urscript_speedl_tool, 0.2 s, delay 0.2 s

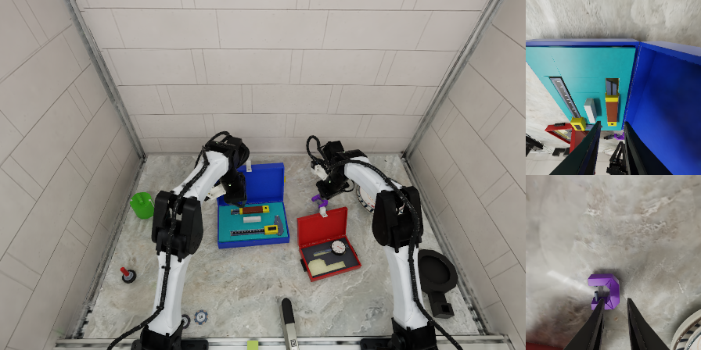R 240 844 626, -10 98 19, 87 -1 49, 29. L -70 783 553, 21 98 2, -9 -1 100, 31. Camera 886, 1 76 65, 100 -1 0

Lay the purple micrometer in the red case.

speedl(in_tool([-0.002, 0.000, 0.002, 0.00, 0.00, 0.00]), a=5) # right
rq_move(175) # right
speedl(in_tool([0.000, 0.000, 0.000, 0.00, 0.00, 0.00]), a=5) # left
rq_move(170) # left
